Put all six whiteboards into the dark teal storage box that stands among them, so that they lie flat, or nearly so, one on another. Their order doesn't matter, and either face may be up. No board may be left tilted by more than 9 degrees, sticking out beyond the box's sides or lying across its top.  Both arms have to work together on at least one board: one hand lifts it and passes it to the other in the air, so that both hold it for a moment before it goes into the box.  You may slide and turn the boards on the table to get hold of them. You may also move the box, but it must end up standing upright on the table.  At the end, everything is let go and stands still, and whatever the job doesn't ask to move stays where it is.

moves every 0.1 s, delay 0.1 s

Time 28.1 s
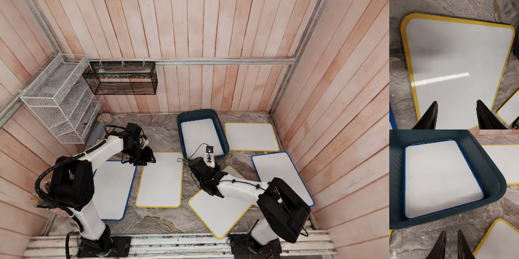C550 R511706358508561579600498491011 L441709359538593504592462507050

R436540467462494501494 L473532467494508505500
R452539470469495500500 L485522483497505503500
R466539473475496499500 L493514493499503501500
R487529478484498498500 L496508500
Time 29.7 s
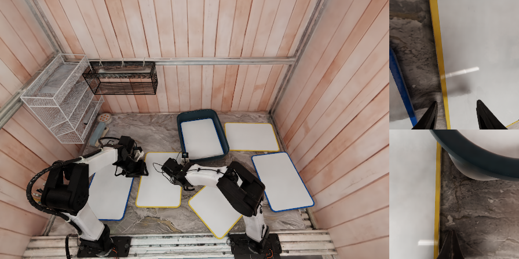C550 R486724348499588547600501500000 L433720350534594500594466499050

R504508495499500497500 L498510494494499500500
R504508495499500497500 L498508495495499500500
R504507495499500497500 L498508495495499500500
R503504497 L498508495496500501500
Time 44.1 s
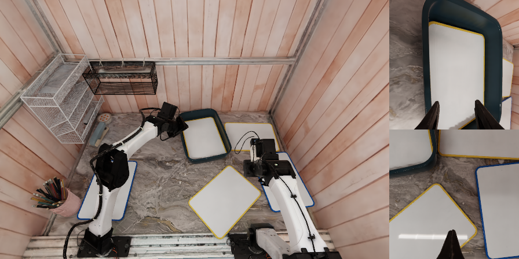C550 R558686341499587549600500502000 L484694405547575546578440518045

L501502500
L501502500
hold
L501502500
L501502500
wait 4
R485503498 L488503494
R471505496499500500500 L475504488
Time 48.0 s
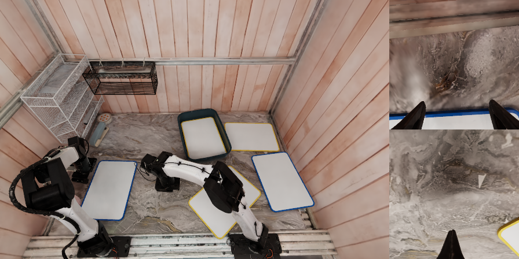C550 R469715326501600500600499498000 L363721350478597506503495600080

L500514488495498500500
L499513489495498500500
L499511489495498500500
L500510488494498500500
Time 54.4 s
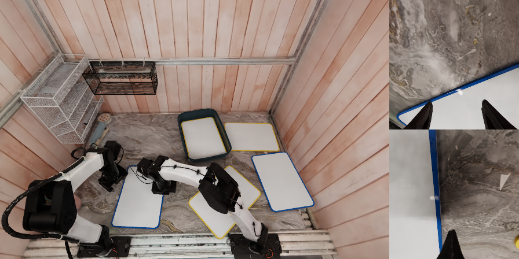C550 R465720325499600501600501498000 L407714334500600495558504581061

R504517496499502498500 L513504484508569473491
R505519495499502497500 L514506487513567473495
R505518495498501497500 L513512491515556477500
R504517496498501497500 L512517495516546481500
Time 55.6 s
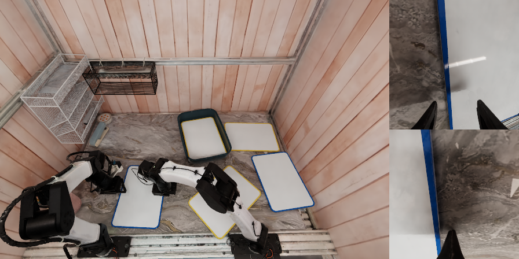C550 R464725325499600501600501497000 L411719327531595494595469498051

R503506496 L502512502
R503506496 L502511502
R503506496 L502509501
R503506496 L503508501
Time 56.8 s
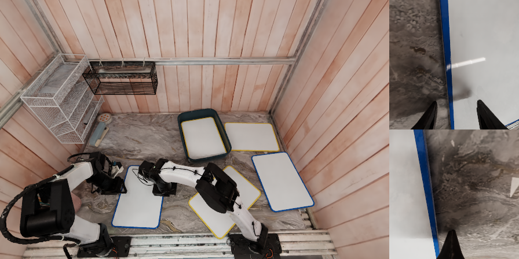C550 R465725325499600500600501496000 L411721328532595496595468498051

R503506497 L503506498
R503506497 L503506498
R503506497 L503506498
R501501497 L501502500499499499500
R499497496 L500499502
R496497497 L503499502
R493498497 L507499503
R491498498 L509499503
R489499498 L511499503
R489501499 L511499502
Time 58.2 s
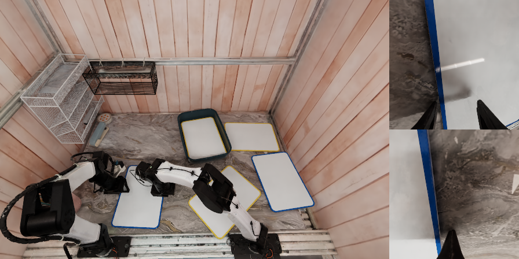C550 R464725324504600500600496495000 L414721329533594496595467498051

R487505500500500503500 L510503499
R487505500500499503500 L510503498
R487505500500499504500 L509503497
R487506500500499504500 L507503497
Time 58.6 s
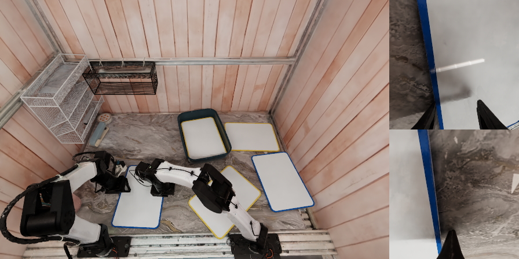C550 R464725324505600500600495495000 L415721329532595496595468499051

R487505500500499504500 L507503496
R487505500500499504500 L507503496
R487506500500499504500 L507503496
R487505500500499504500 L506503496
R487505500500499504500 L507503496
R487506500500499504500 L506503496
R487505500500499504500 L506503496
R487506500500499504500 L507503496
R487505500500499504500 L506503496
R487506500500499504500 L506503496
R487506500500499504500 L507503496
R487506500500499504500 L507503496
R491506500500499504500 L507501495498500498500
R496506499500499504500 L508499493
R497506499500499504500 L514494493498500496500
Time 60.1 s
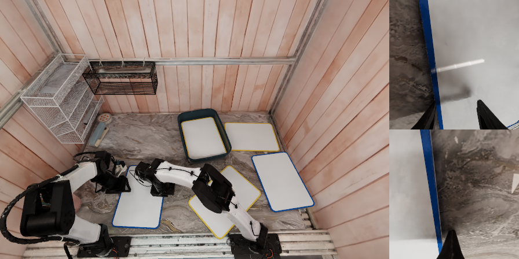C550 R464725324504600500600496495000 L415721329532595496595468500051

R497506499500499504500 L520490494498500493500
R500506499 L521486494498500486500
R502506499 L518483495498499481500
R504506499 L519480495498498474500
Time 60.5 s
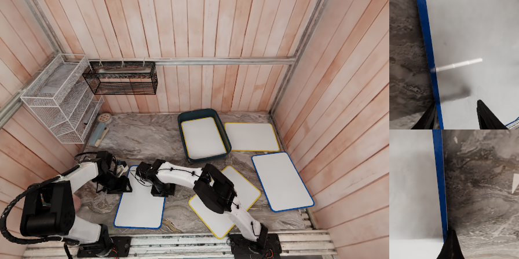C550 R464725324502600501600498495000 L417721329534594496594466499051

R507506499 L522478496498499469500
R509505499 L523477497498501467500
R511505499 L524475498499501466500
R512504500 L523473500500501465500
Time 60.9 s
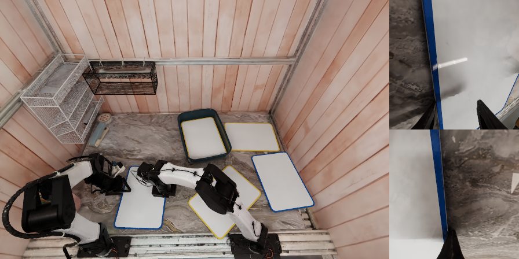C550 R464725324500600503600500495000 L417719328552585496586448503051

R512504500 L522471501501501464500
R509504500 L522473501501501465495
R507504500 L523475500502501465495
R505504500 L525474497499500468486
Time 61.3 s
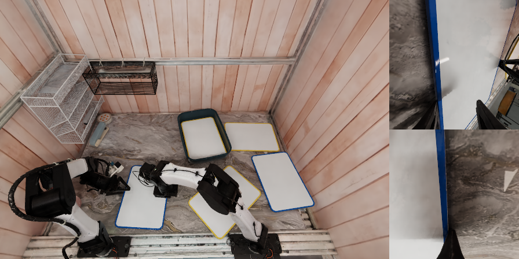C550 R466725323500600502600500495000 L418718329571571495571429502048

R504504500 L527471493496499469489
R501505501 L525465496497499473477
R500505502 L519462499499499477482
R499505502 L513462502500499480472
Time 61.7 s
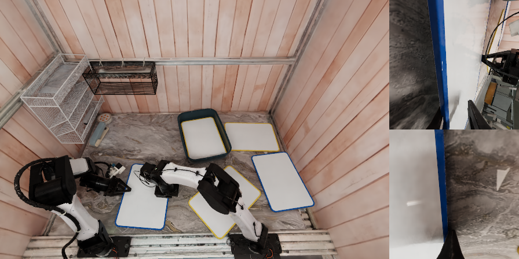C550 R468725323501600501600499495000 L422715328584553494554416501024

R499505502 L511464502500499481481
R503498502 L510471500498499486489
R508491502 L507482500498500493493
R508481501 L500482500498501498495
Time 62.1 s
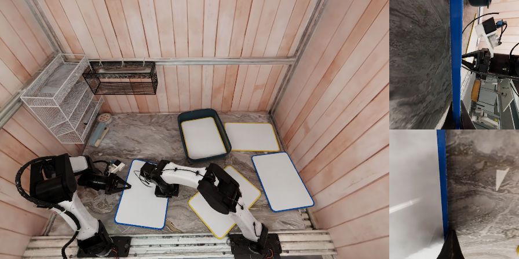C550 R468725323502600501600498495000 L425706328592539496539408500006

R507471500 L495475500498500498495
R506455501 L494476500498500499495
R505440502 L497480498
R524438511503502503514 L500482496497501498496
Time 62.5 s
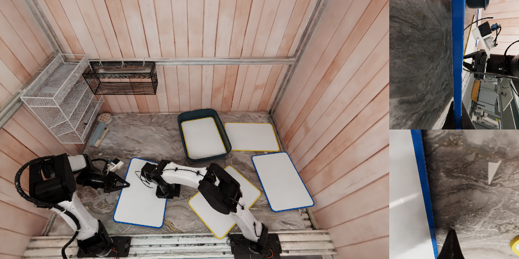C550 R470723322504600498600496496000 L424704330592539496539408499006

R548445516504505504512 L502483496497501498496
R576457520505511502524 L510460506497499496496
R585466524508515501515 L518438515496498495496
R582475527510517501522 L527423534497498495496
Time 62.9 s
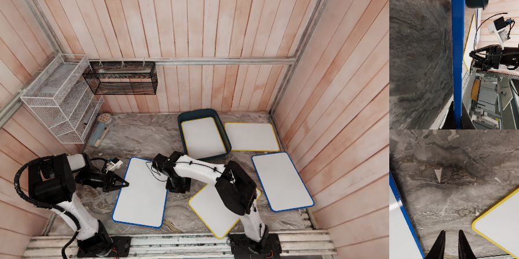C550 R486713324505600497599495487022 L423701331592539495539408497006

R578479530513517501514 L536420546496497494496
R576481532515517501519 L540427557495495493496
R578482533516518500512 L542435562494494493496
R579484533516518499519 L544444566493492493496
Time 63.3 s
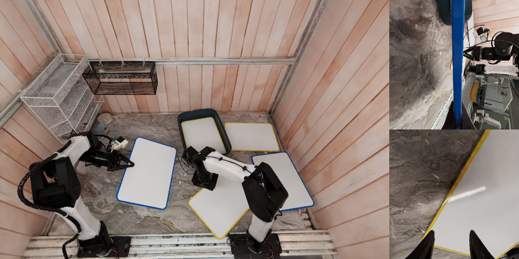C550 R513713330508600499593493465048 L433681346590542495542410488006

R580486533517518498513 L545453569493491493496
R581489533516518497521 L546460569495490493496
R581490533516518496515 L547462570497489492496
R578492533516517495510 L551466570498489492496
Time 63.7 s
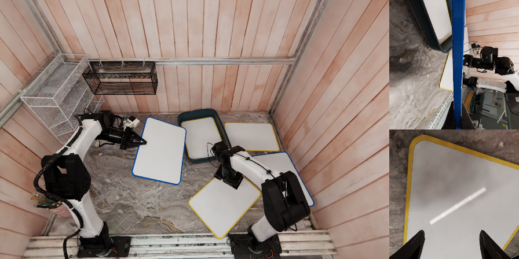C550 R539714336511599504581493442073 L446669366590543499543410492006

R576495532517516494500 L554468571499489491496
R560498528515511495500 L559474571500488491496
R547500526514506495500 L562480571501487492496
R528494523512501496500 L565491569502486492496
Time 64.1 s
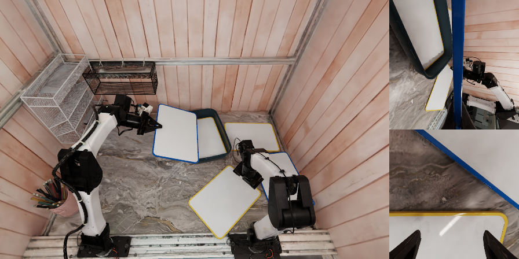C550 R561719341515599507567495426079 L462664385592540506540408500006

R515491519510499496500 L568498568504486492496
R509488516508498496500 L563513556504487493496
R508487513507499496500 L557523546504489493496
R507488510506499496500 L539527530503492494496
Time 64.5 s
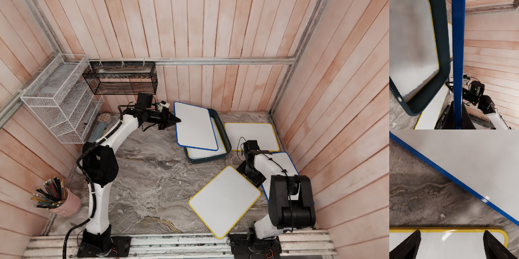C550 R564720344516598512567498426079 L483673400591538512537408510006

R507488509505500496500 L525529520502495495496
R506488508505500497500 L513515514503497496496
R505489507505500498500 L508499513506498496496
R503489507504500499500 L507487512509498496496
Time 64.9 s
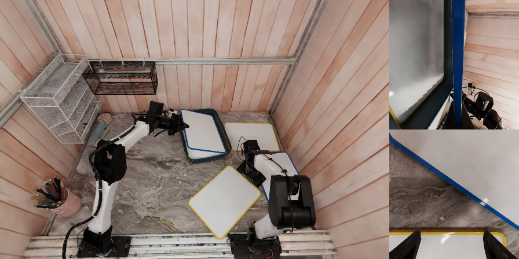C550 R565720344518598513568497426079 L490686402591539513537409518006

R502491506504500500500 L506482510510499496496
R500495505 L506483509509499496496
R500498502 L505483509509500496496
L505484508508500497496
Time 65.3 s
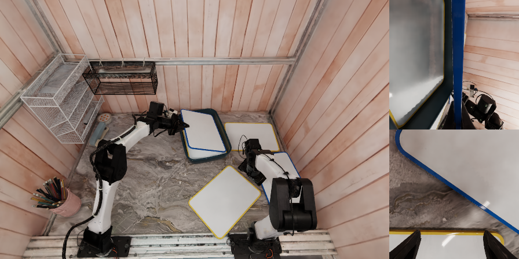C550 R566717346519597517568499426079 L490686404591538515536408518006

L504486506507500497496
L503488505506500498496
L502491504505500498496
L501493502503500499496
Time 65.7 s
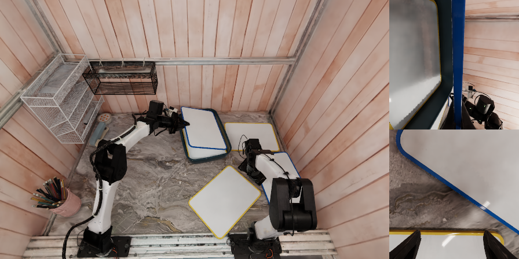C550 R566717346519597517568499426079 L491684405592536517534407514006

L500495501
L500497500
L500498500
L500498500
L500497500
L500498500
L500498500
L500498500
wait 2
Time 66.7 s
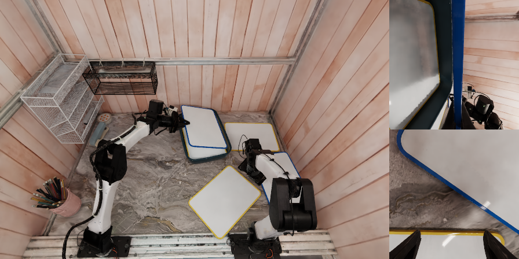C550 R566717346519597517568500426079 L491683406592534518533406511006

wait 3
L497505501500498499496
L494509503501496498496
L496527504501497498496
L500540503501497499496
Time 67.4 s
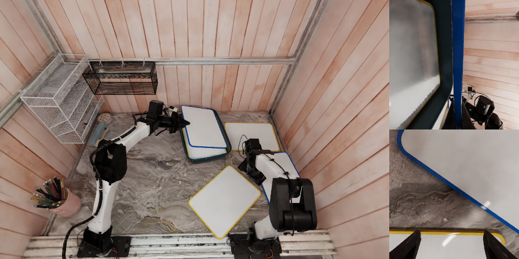C550 R566717346518597517568500426079 L491685406592534518532406512006

L504541504503499499496
L507547505
L506547505
L506545502
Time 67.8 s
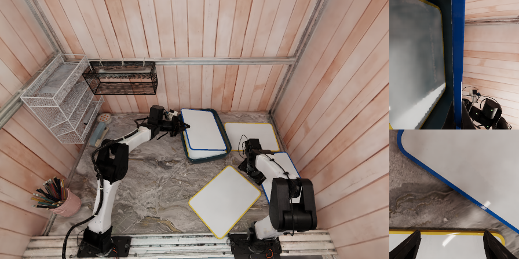C550 R566717346518597517568500426079 L491693407592532521531405510006

L504532499497499504518
L501519497497499507518
L498516497497495519528
L495518497497491530514
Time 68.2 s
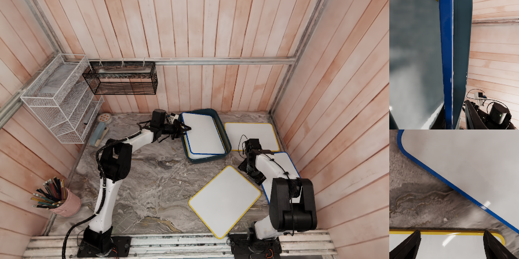C550 R566717346518597517568500426079 L492699408591536521534407511025

L493518495498488536514
L489518491498486538507
L484517489499485537507
L479514491501485535500
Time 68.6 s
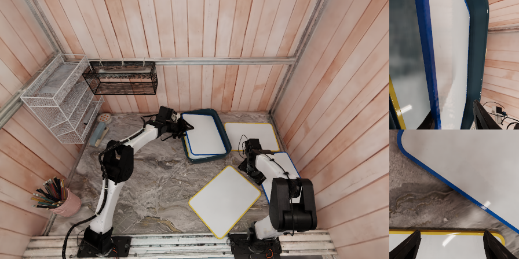C550 R566717346518597517568500426079 L493701408575559530557419515043

L475507493501489528500
L473501495500493521500
L470483495500495514500
L470467493499497510500
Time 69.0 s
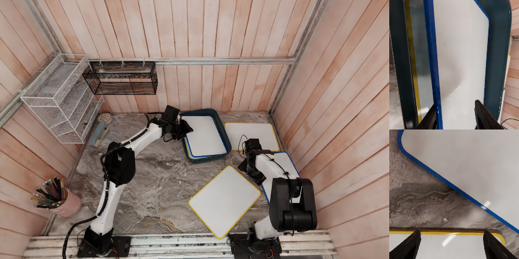C550 R566717346518597517568500426079 L491703406558573536572433519045

L476468493500498507500
L481476495500499505500
L485496494498499505500
L487513493495499505500
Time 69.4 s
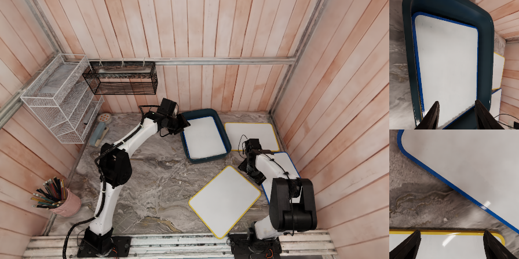C550 R566717346518597517568500426079 L487690406556573539574435517046

L488518493494499506500
L488517494495498505500
L489516495496498505500
L492513497497499503500
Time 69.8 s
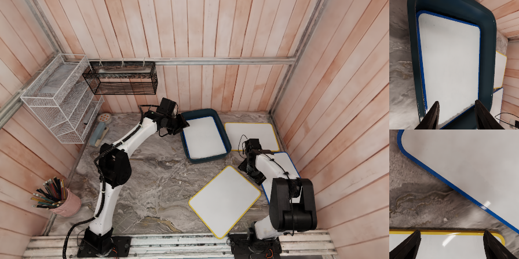C550 R566717346518597517568500426079 L486692405554575538575437518046

L495508498498499502500
L498502500
hold
hold
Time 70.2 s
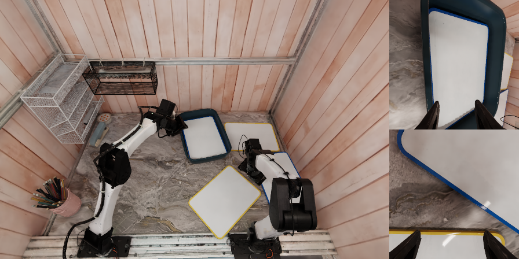C550 R566717346518597517568500426079 L484694404552578536577439521046

hold
R500510500 L502500487
R500520500 L504499474500501500500
R500520499 L508497451507514505500
R500520496 L515488440515528508500
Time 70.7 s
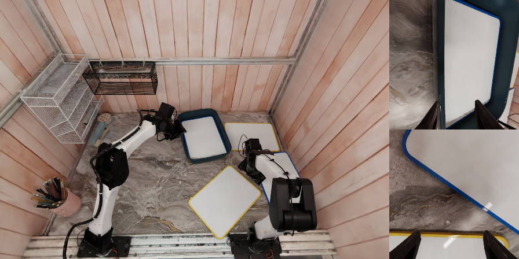C550 R566718347518596519568502426079 L481699398549581532579443523046

R500518496497500500500 L522485429523543512500
R500518495497500500500 L525487426527553514500
R500520493496500500500 L522494425529558516500
R500521492495500500500 L519500424529560518500
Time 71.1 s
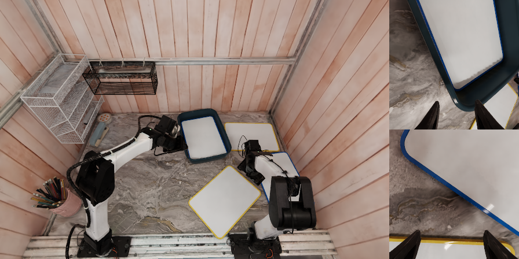C550 R566720348518596521568503426079 L485698372550583524587453482046

R500521492495500500500 L517503424529561519500
R500520492496500500500 L517504425529562520500
R500519492496500500500 L515505425529562520500
R500517492496500500500 L512508425528561521500
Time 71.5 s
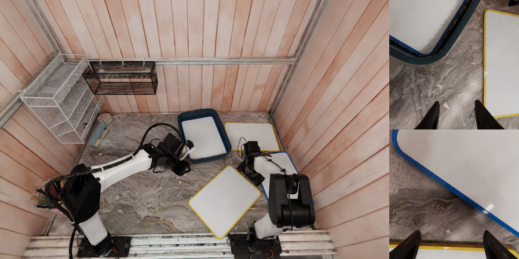C550 R566723348519596520568503426079 L489700346546587516564481425046

R500515493496500500500 L509511424527560522500
R500514492496500500500 L508512425526559523500
R500513491495500500500 L506514427526559523505
R500513490495500500500 L504515428525558524505
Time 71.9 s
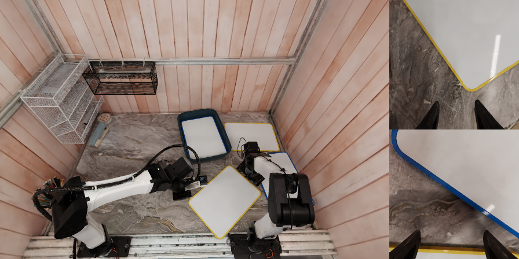C550 R566723349519596521568503427079 L493703319536592514507512401047

R500513490495500500500 L502517434525555523500
R500511491496500500500 L501517439524553523500
R500509493497500500500 L499520453519540518500
R500509493497500500500 L498524466514529515500
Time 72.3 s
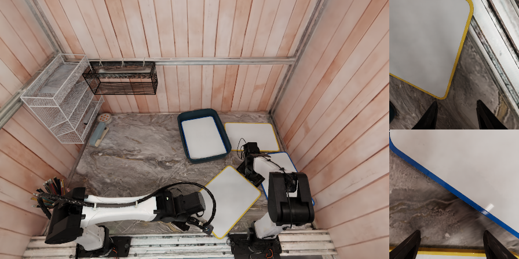C550 R566725348519596520568502427079 L495707296527595518448530420050

R500509493497500500500 L496522483509515511500
R500509493497500500500 L496517494505507508500
R500509493497500500500 L498510499502503504500
R500509493497500500500 L499508499501501503500
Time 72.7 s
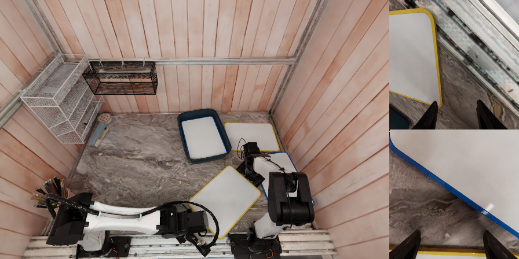C550 R566725348519596520568502427079 L494710290523595522432532434050

R500509493497500500500 L500508498500501503500
R500509493497500500500 L500508498
R500509493497500500500 L500507497
R500509493497500500500 L501504497
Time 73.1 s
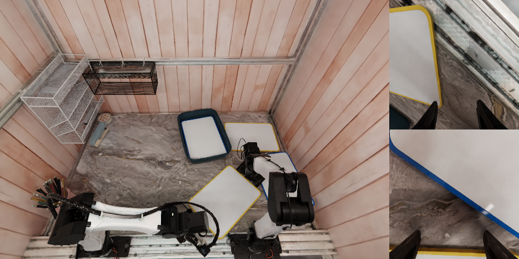C550 R566725348519596520568502427079 L494712291521595523431531435050

R500509493497500500500 L501501498
R500509493497500500500
R500509493497500500500
R500509493497500500500
R500509493497500500500
R500505494497500500500
R499502495497501500500
R492502489497501500500
R485503484497501500500
R476503478497501500500
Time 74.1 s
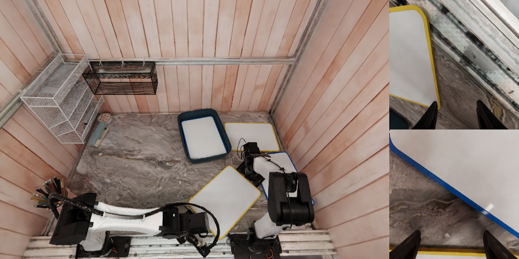C550 R566725348519596520568502427079 L494713290520595523430530435050

R469502474497501501500
R466501472496503502500
R467501473496503503500
R473501474496504503500
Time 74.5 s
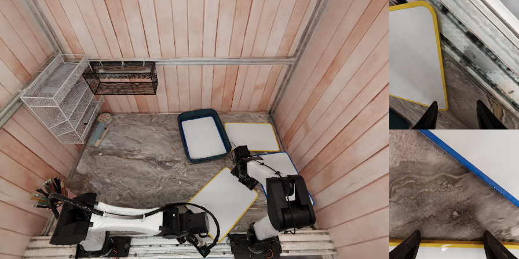C550 R558725344521595521570500428079 L494712290520595523430530435050

R479500476497505502500
R487500481497505502500
R492499484496504502500
R499490489496503502500
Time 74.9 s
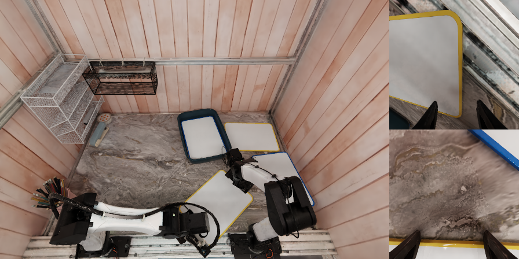C550 R552725341520596521569501427079 L494712290520595523430531435050

R503480493496502502500
R503481494497501502500
R501484497
R500489497
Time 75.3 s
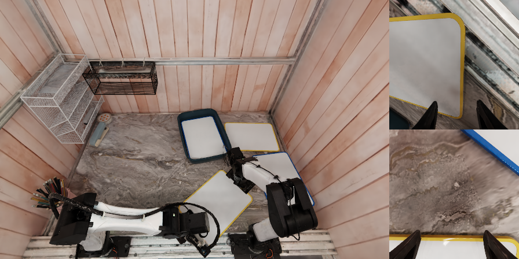C550 R552722339520596518567500426079 L494712290520595523430531435050

R499491499
R499491500
R499491501
R499491502
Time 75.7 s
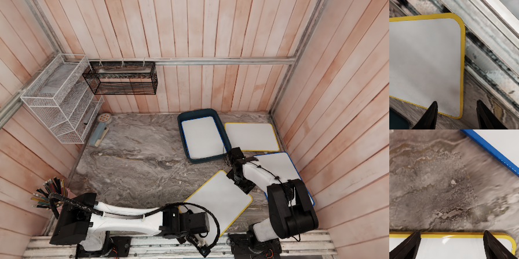C550 R552722338519597516568499426079 L494712290520595523430531435050

R499494502
R500497501
hold
hold
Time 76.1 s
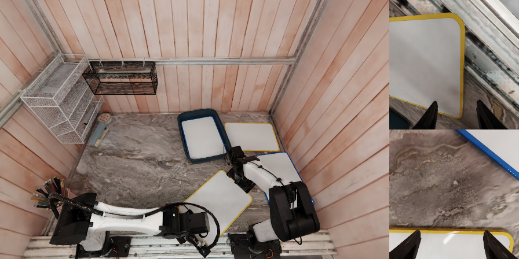C550 R552720339519597517568500426079 L494712290520595523430530435050

hold
hold
R500495501498491500491 L501512505
R499489502496482501491 L503525510
R499488502493466502474 L503525509
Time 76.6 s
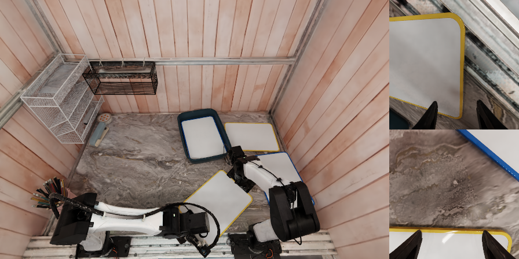C550 R552719339518597517570499429073 L494713290520595523430530435050

R498489501492453503479 L500520507
R497495499492442503470 L500512503
R495498499493435503480 L501509502
R493501501496431504470 L498512501
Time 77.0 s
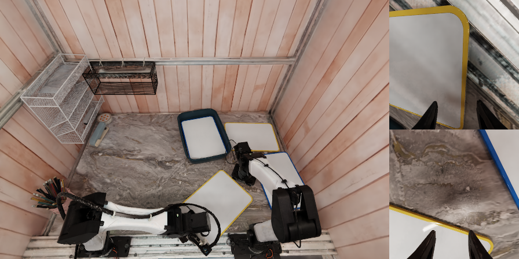C550 R554716339509598516593498462037 L495718292520595523431531435050

R493502503500429504480 L496514501
R492505505503430504478 L496514501
R492508507507432505487 L497513501
R491516506508442505500 L497512501
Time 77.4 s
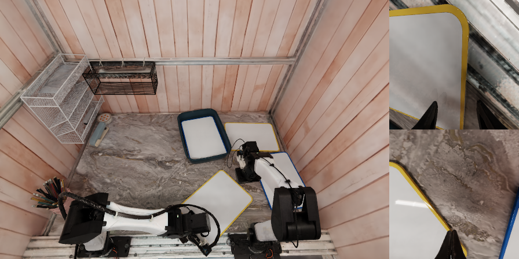C550 R556716340496599515597501524001 L495720292520595523431531435050

R492524503507452504500 L497512501
R491524500504468503500 L496510501
R491519500502480503500 L496508501
R492514502502490503500 L496507501
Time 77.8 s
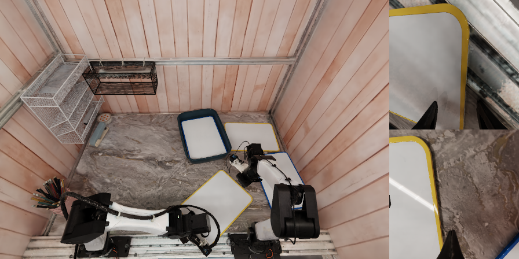C550 R556720341487598516579500562000 L496722292521595523431531435050

R494514501501495503500 L496507501
R495517498499497503500 L495507501
R495518497499498503500 L495506501
R495518496499499503500 L495506501
